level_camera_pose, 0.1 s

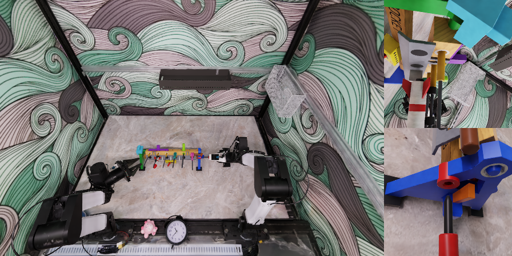R 128 821 486, -75 57 33, 0 -50 87, 13. L -268 755 418, 71 16 69, -27 -84 47, 32. Camera 896, 1 76 65, 100 -1 0
R532705371425557533500450587013 L433689355571516569473416547032

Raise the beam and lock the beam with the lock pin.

R532705372425557533500450587000 L435689353574513566473416547031
